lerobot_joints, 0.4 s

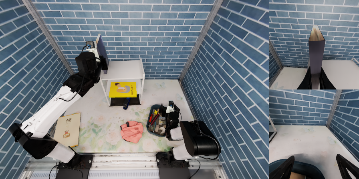R joints 1 89 9 69 12 -5, 349 -336 115, 96 -20 -19, -18 -98 13, 93. L joints -31 94 103 -15 -34 -5, 460 135 479, 100 4 -7, 5 -100 4, 16. Camera -56 -58 802, 64 -1 -77, -1 -100 1
{"right_j1.pos": 1.2, "right_j2.pos": 89.4, "right_j3.pos": 8.5, "right_j4.pos": 69.3, "right_j5.pos": 12.2, "right_j6.pos": -4.5, "right_grip.pos": 100, "left_j1.pos": -30.7, "left_j2.pos": 93.6, "left_j3.pos": 103.4, "left_j4.pos": -14.6, "left_j5.pos": -33.6, "left_j6.pos": -5.3, "left_grip.pos": 18}

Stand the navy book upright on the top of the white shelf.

{"right_j1.pos": 1.2, "right_j2.pos": 89.4, "right_j3.pos": 8.5, "right_j4.pos": 69.3, "right_j5.pos": 12.2, "right_j6.pos": -4.5, "right_grip.pos": 100, "left_j1.pos": -31.1, "left_j2.pos": 97.4, "left_j3.pos": 110.6, "left_j4.pos": -21.7, "left_j5.pos": -34.5, "left_j6.pos": -4.6, "left_grip.pos": 0}
